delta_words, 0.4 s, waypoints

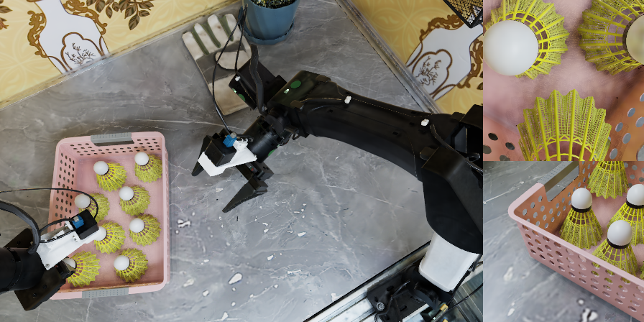R -45 605 161, -69 41 -60, -64 3 76, 81. L -296 638 33, 15 98 9, 64 -3 -77, 24. Camera 745, 0 95 33, 100 0 0

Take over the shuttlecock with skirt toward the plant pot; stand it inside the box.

R down 1 tipaway 0 open 1 L right 1 down 22 away 3 tipaway 1 close 5
